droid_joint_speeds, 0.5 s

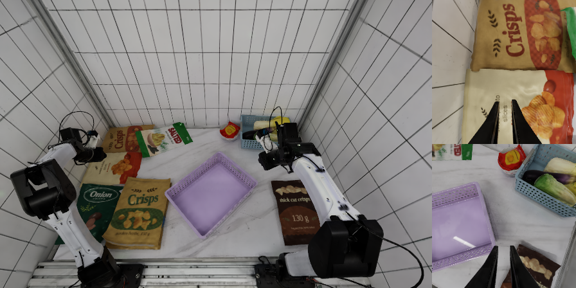R joints 1 86 76 -49 -13 -20, 376 -257 195, 49 24 -84, 43 -90 -1, 21. L joints 27 125 97 -34 12 20, 486 518 73, 51 3 -86, 7 -100 1, 16. Camera -54 -65 801, 65 0 -76, 0 -100 0

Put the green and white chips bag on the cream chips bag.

[0.00, 0.00, 0.00, 0.00, 0.00, 0.00, 0.77, -0.21, 0.12, 0.27, -0.13, 0.10, 0.15, 0.78]
